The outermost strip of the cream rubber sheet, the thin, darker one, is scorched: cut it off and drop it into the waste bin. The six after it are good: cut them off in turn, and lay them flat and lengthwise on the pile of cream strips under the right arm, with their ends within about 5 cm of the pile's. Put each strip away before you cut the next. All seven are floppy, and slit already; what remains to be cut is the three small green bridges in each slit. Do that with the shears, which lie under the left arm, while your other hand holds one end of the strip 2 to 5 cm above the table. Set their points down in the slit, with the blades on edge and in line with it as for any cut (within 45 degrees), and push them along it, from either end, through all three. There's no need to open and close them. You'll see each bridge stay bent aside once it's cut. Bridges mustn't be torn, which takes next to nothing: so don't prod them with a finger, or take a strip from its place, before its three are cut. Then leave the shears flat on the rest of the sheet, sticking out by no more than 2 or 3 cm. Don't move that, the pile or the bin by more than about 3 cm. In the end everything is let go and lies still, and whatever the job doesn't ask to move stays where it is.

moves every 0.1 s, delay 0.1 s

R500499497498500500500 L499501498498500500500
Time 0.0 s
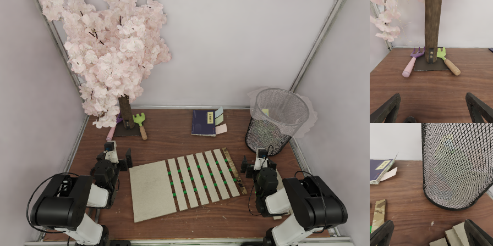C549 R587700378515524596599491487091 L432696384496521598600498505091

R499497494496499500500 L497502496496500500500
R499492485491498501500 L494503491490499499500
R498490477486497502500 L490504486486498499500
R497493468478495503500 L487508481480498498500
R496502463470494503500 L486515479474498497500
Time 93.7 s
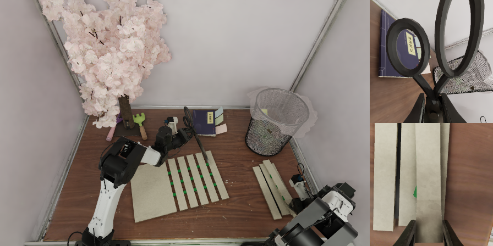C549 R619713330492593537597499523032 L518698414575515564537409479022

R501500500500501500506
R503500500
R503500501
R503500501
R503500501
R503500501
R502500501
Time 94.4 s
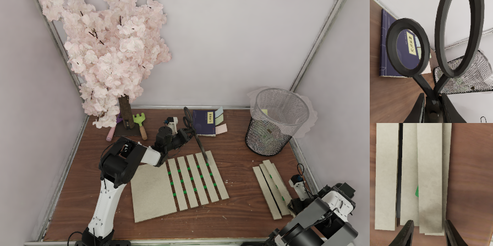C549 R619713330492593536597499523039 L518698414575516564537409479022

R502500501
hold
hold
hold
hold
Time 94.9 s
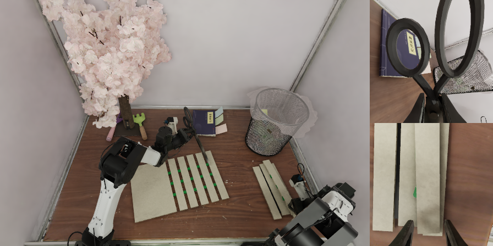C549 R619713330493593537597498523039 L518698414575516564537409479022

R499495503
R498490506
R489482514503500501500
R482474523505499501500
R473473527508500502500
R467476529510501503500
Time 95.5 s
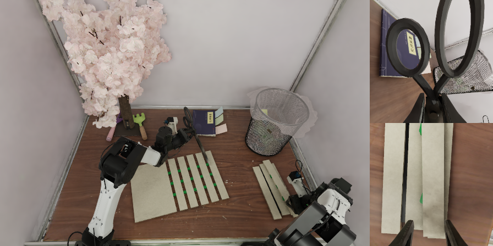C549 R615708335492591540597498525039 L518698414575516564537409479022

R465480526510502505500
R461486523510503506500
R459491521509504507500
R457493521510504506500
R472493517508504504500
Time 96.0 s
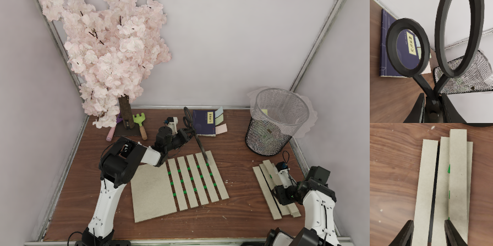C549 R598704343486586549596500527039 L518698414575516564537409479022

R474492516509505503500
R473492516509506503500
R464493517510504502500
R462493515511505503500
R465493515511507503500
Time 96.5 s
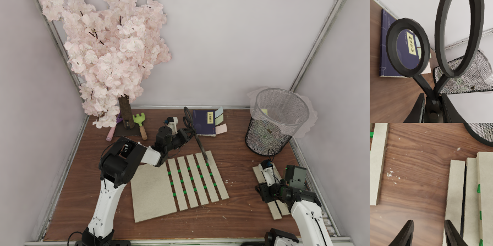C549 R582703346480581555595503530039 L518698414575516564537409479022

R470494514511509502500
R470493513512509502500
R469494512513510503500
R473493512513510503500
R472492513513510504500
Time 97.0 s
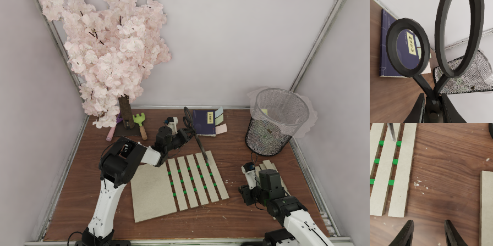C549 R567706345477577560595503532039 L518698414575516564537409479022

R471490514514511504500
R470490514514510505500
R475494513514510506500
R481494514514510507500
R484494514514509507500
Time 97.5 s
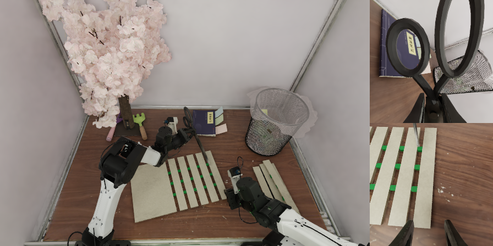C549 R554710344478572566595502530039 L518698414575516564537409479022

R484489514514508507500
R488490513513507507500
R492490512512506507500
R495493511511505507500
R495494510510504507500
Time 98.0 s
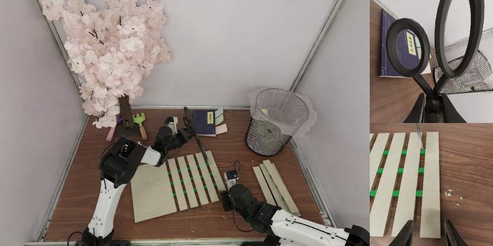C549 R550712344477566571596504527039 L518698414575516564537409479022

R493494509510503507500
R492493508509503507500
R492490508509503506500
R493487509508503505500
R495487509508503504500
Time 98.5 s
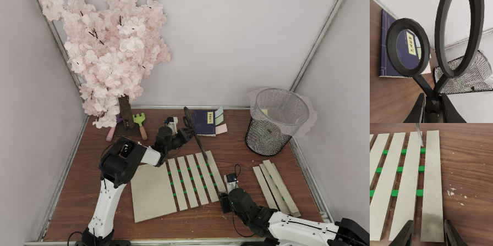C549 R549715344475563574596506527039 L518698414575516564537409479022

R497488508507503503500
R498489507506503503500
R498490507505503502500
R499492506504502502500
R499494504503501501500
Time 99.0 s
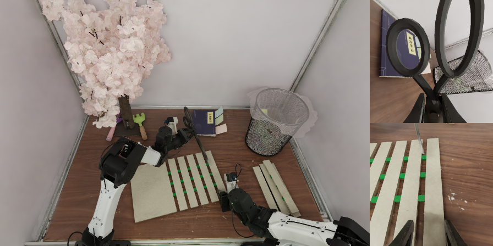C549 R549713346476560577597507525039 L518698414575516564537409479022

R499496502
R499498501
hold
hold
hold
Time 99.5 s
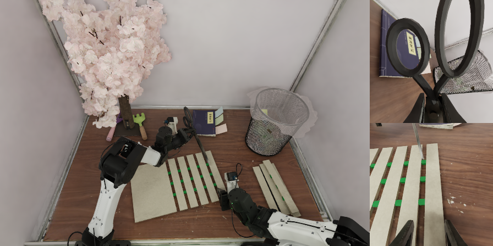C549 R548712346476558578597508524039 L518698414575516564537409479022

hold
R500503499 L500500501501499500490
R501505498498500498500 L499500501502499501490
R503512496496500496500 L497500504504497503490
R505516495495500494500 L496501505505496505490
R505515496495500494500 L496502504505497505490
R505514496495500495500 L495502505505496506490
R505512496496500495500 L495501505505496506490
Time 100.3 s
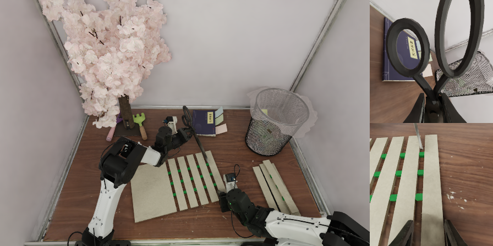C549 R549715345478562576597504524039 L517698416573515567540412476022

R505512496496500495500 L495501505505496505490
R505510496496500496500 L495502504504496505490
R504509496497500496500 L495501505504496504490
R504508497497500497500 L494502506504495504490
R504509497497500496500 L493502507504494505490
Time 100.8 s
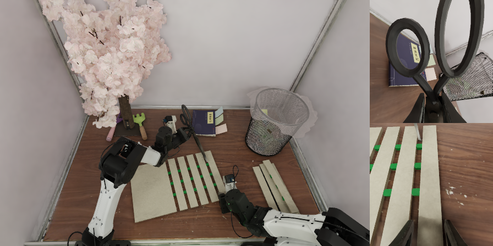C549 R550718344481565573597501524039 L515698418569515571546415474022

R504506497498500497500 L494502505503495504490
R503504498 L496502503502497503490
R503503498 L498502501
R503503498
R503503498
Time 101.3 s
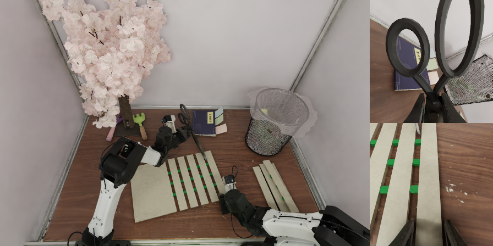C549 R550719344481566573597500524039 L513698419566515574550417473022

R502503498
R502503498
R502503498
R502502499
R502502499
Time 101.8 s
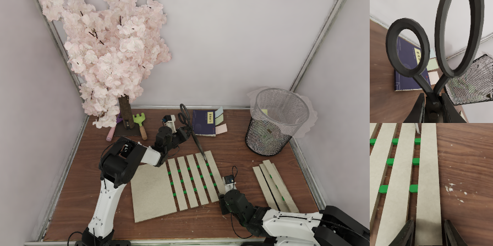C549 R551720344482567572597500524039 L513698419565515574550418473022

R501501499
R501501500
hold
hold
R500500500500500500461
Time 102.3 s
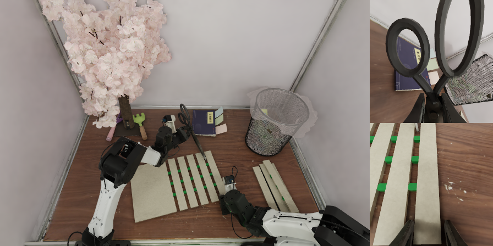C549 R551720344482567572597499524039 L513698419565515574550418473022

R500500501500500500461
R500500501500500500468
R500500500500500500468
R499500500500499501468
hold
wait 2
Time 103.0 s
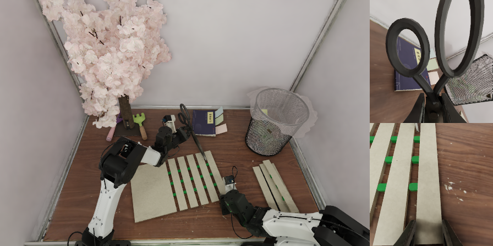C549 R551720344482567572597499524032 L513698419565515574550418473022

hold
R498498500496500499490
R497496500493500499490
R496491500485500496490
R496485500480499495490
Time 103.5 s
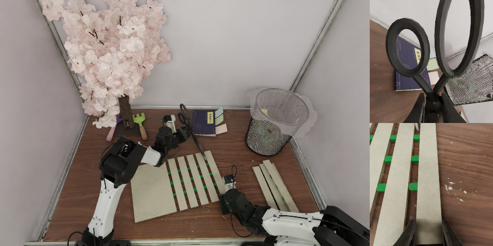C549 R551720344483569570597499525032 L513698419565515574550418473022

R495481501477499495490 L501501499
R497482498476499495490 L503501498500502500490
R499491493480498495490 L507500495500504500490
R501497490484497496490 L510500492500507500490
R501500490490497497490 L514500488500509501490
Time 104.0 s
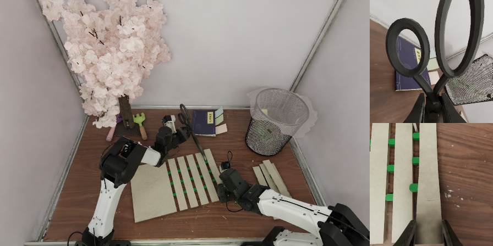C549 R549713347488585552597499523032 L513698419566515574550418473022

R500499493494498498490 L517500485501511501490
R497496497497499500490 L519500483501512501490
R496494500 L522500481501513501490
R496493502 L523500480500513501490
R495493503 L523500479500513500490
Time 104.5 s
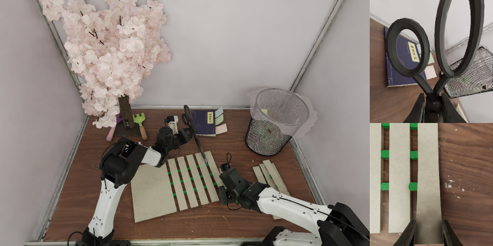C549 R551714344489588546597498525032 L518698415572515567547418467022

R495493504 L523500478500513500490
R495494504 L525500476500514500490
R496495504 L527500473499515500490
R496496504 L529501471499516500490
R497497504 L529502470498516500490
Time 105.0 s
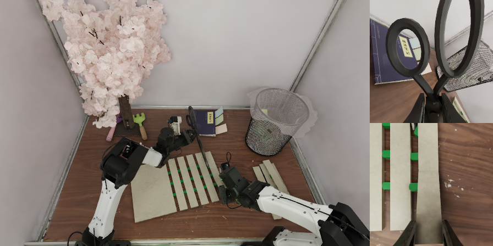C549 R550713345490588546597498525032 L522697411578514561544419461022

R497498503 L527501471499515500490
R497498503 L523501475499513500490
R497498502 L519501478499511501490
R498499501 L517501479499510501490
R498499502 L520502476499512500490
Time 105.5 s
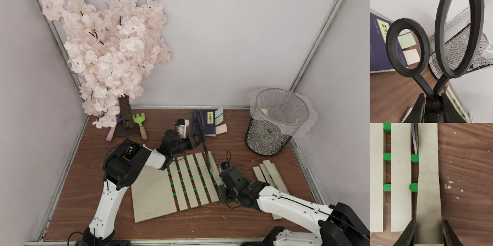C549 R550713345490588546597498525032 L528697405584513552540419456022

R499499502 L523501471498514500490
R499499502 L526502467497516500490
R498499501 L528503464495517499490
R498499501 L531504460493518499490
R498499501 L532505458492519499490
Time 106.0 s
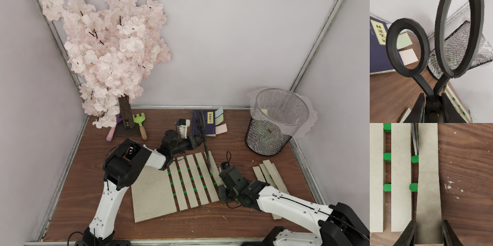C549 R550713345490588546597499525032 L530696404586511550538421452022

R499499502 L534505455490520498490
R498499502 L537506451489521498490
R498499502 L540506447488523498490
R497498502 L541506443487525498490
R497498503 L542506441486526497490
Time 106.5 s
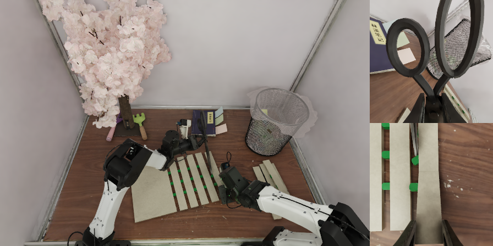C549 R550713345490588546597498524032 L532696402588511547536421451022

R497498503 L535505445486525497490
R501502497 L519505462488520498490
R502502496 L501504481487513499490
R504504495497500497490 L493504493488508499490
R505504494497500497490 L491504498489506499490
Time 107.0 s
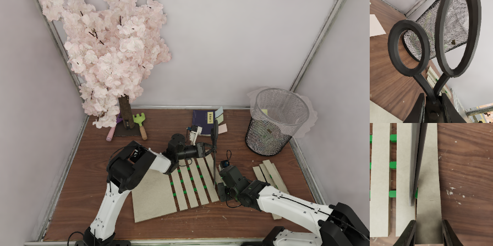C549 R548711347486586549597502524032 L541696388596510525522415451023

R507505494497500496490 L489504501490504500490
R508506493497500496490 L490504502491503500490
R508505494497500496490 L491504501491503500490
R507505495498500496490 L492504500491503500490
R506504496498501497490 L492504500491503500490
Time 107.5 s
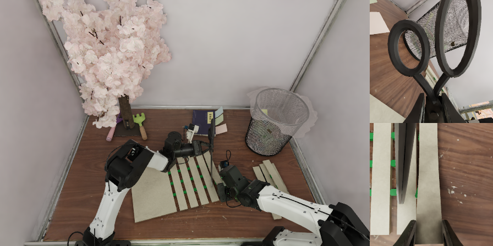C549 R549712346487587547597501525032 L537696390597510523519412457023

R504502498 L493504500492503501490
R503501499 L495504499494503501490
R502501500 L497504498495503501490
L498504497495503501490
L499504497495502501490
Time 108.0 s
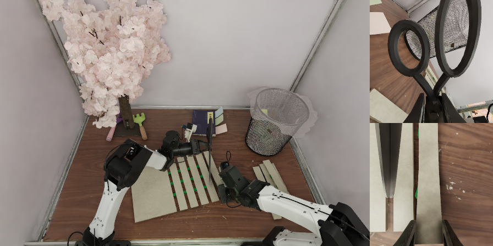C549 R549712345488588546597500525032 L536695391597509523518411459022

L499504497495502501490
L499504498496502502490
L498504499496501502490
L499503499497501502490
hold
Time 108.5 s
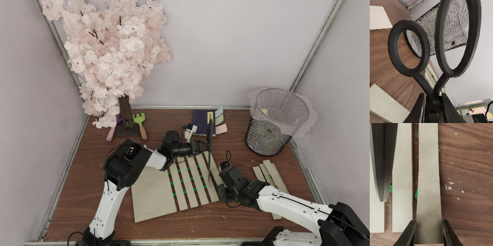C549 R550712345489588546597499525032 L535697390597511520519409462022

hold
L501496500
L501495500
L501494500
L501494500
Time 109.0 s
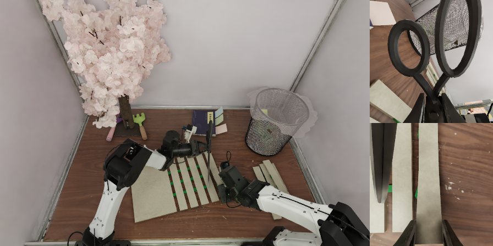C549 R550712345489588546597499524032 L535698390597513520520409464022

L501494500
R500493501 L500494502501499499490
R501487502 L499495503
R503472504 L496495506500497498490
R505459505 L494495508498495498490
R506459504500499500490 L493495509498495498490
R509460501 L492495511498494498490
R511463497495498497490 L491495512498493499490
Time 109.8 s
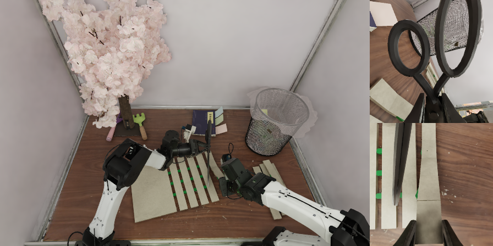C549 R550699349488586549597500523032 L534698391597513521520408467022

R511460496494497497490 L490495512498492499490
R508467495495497499490 L492495510498493499490
R509468494495497499490 L491495510498493499490
R510468493495497498490 L490495510498492499490
R510458495495497499490 L488495511498492499490
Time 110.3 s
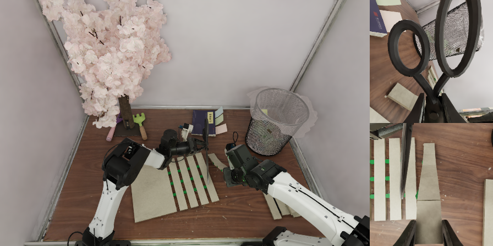C549 R552685350490588547597499522032 L532698394596513526521407471022

R507466497496497499490 L489495510499492499490
R508469496495497499490 L488494511499492499490
R511472494494496498490 L488492511499492499490
R512463496494497498490 L487492512499491499490
R508471496496497499490 L489491510500492499490
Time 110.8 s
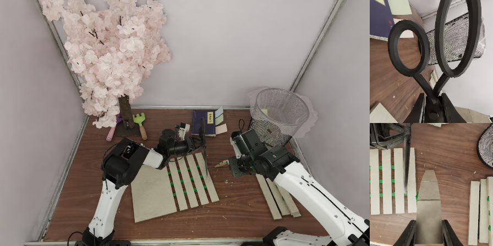C549 R555669353490588546598499522032 L529700398594515532523406476022

R515476497496496499490 L487491511500492499490
R525481497494496499490 L486490512500491499490
R527481500495497499490 L486489511501491499490
R529483502497496500490 L485489512501491499490
R532492501497494500490 L485488512501491499490
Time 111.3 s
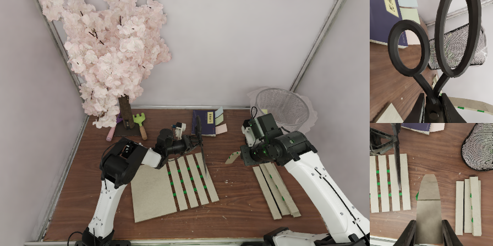C549 R564659355493589545598498519032 L525701401591516539526406479022

R537496502497494500490 L484487512501491498490
R525497501498493500490 L487487509501492498490
R521495502499491501490 L487488509502492499490
R523495504500491502490 L487487509502492499490
R533495508500493503490 L486486510503492499490
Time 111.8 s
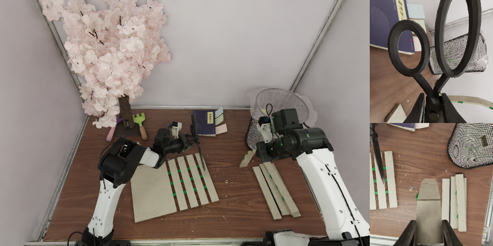C549 R579659358495591542598497518032 L521701404588517544527405482022

R526495506501493502490 L488485509503492499490
R523495506501491503490 L487486510503492499490
R524494506501491503490 L487487509503492499490
R530494509501492503490 L486487509503492499490
R523495507501493503490 L487487508503493499490
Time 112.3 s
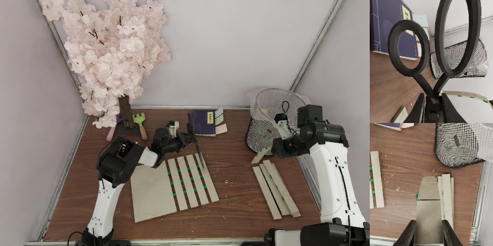C549 R595659361496591541599497517032 L518701407585518550529406484022

R521498506501492503490 L486486509503493499490
R523500506502492504490 L486485509504492499490
R525500507502493504490 L486485509504492499490
R524509502502494503490 L485486509504492500490
R518517497503493503490 L484485510504492500490
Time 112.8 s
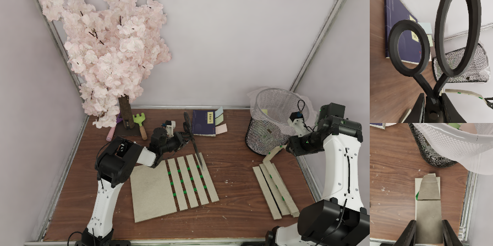C549 R609661364496592540599497517032 L514702409582519554531406486022

R510522484503493503490 L484485510505492500490
R505525474503493504490 L485485509505492500490
R499515475505493503490 L488486507505493501490
R498512473506493502490 L490487505506494501490
R499514472506494502490 L491486505506495501490
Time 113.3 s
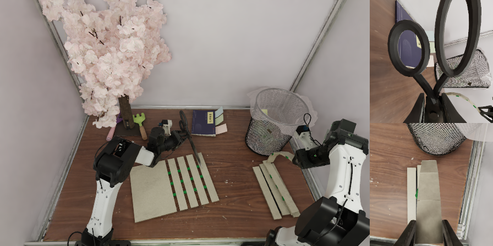C549 R615671355494592538598499519032 L511702412578520559533407487022

R500518471505494502490 L491486504506495501490
R500522472504495502490 L491485505507496501490
R499525475505494502490 L491485504507496501490
R497525478505494503490 L492484504507496501490
R496527480505494503490 L493484503508497502490
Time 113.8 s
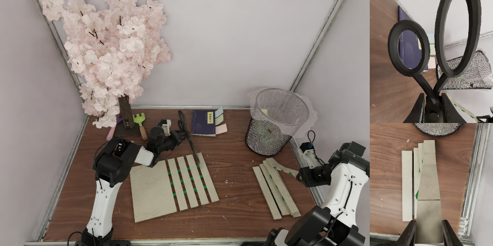C549 R618682342494593537598499517032 L509702413577520561535407486022

R496529483506493502490 L494484502508497502490
R495529485506494502490 L494484502508497502490
R495531487506494502490 L495484502508497502490
R496530490506494502490 L495485502508497502490
R496530492506494502490 L495485502507498501490
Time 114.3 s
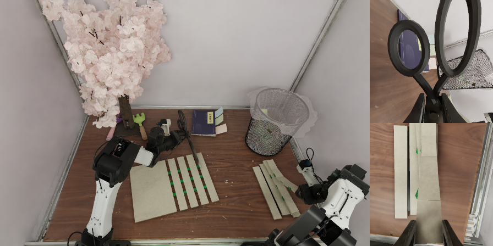C549 R620696334493593537598499519032 L509702413577520561538409483022

R495520497507495502490 L495485502507498501490
R494517499507495502490 L495485502506498500490
R493515500506496503490 L495485502506498500490
R492516499505496503490 L496485502505498500490
R492514500505497504490 L497487502505498500490
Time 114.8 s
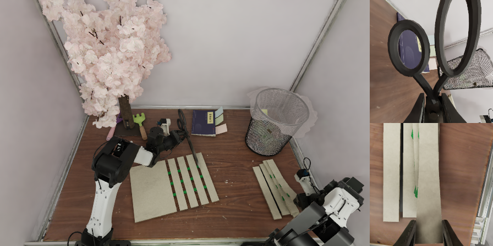C549 R621705331495592538598497521032 L508700413576519562539410480022

R492512500505497504490 L499491502504499499490
R491511500504497505490 L499497501
R491510500504497505490
R490510500504497505490 L500503500
R490510499504498505490 L500504500
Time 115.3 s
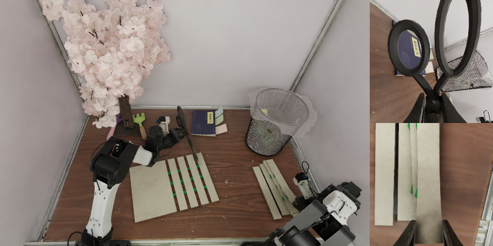C549 R621709330495592539598496521032 L508697413575516564539411477022

R490508499504498505490 L501504500
R489505500503498505490 L501504500
R489503500503498505490 L501505500
R489502500503498505490 L501505500
R488502500503498506490 L500505500
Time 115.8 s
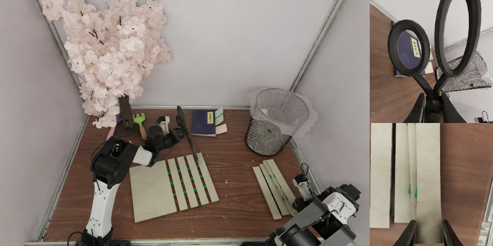C549 R622710330495592540598496521032 L508697413575516564539411476022

R488502500503498506490 L500505500
R489502500502498505490 L501505500
R491501500502498504490 L501505500
R493501500501499503490 L501505500
R495500499 L501504500
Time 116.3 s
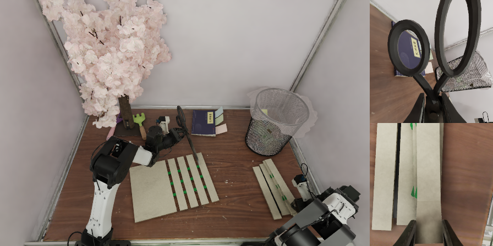C549 R620711331492590543597497523032 L508697413575516564539411476022

R497500499 L500504500
R498500498 L500504500
L500504500
L501504500
L500502500
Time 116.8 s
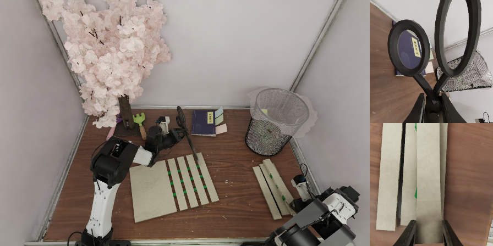C549 R619711330491590543597499523032 L508698413575516564539411477022

hold
hold
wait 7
R501501500499500500514
R501501500499500500507
R501501500499500500506
